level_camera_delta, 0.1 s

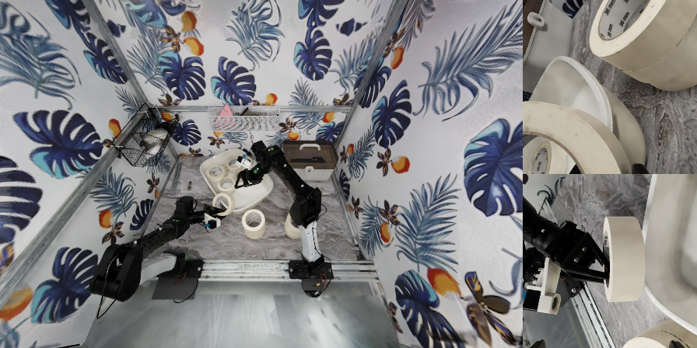R -95 640 462, -71 67 -21, 47 67 58, 71. L -198 775 384, 87 37 32, -7 75 -66, 26. Camera 891, 0 77 64, 100 0 0

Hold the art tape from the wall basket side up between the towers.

R494501498497499502501 L502479503509504495474
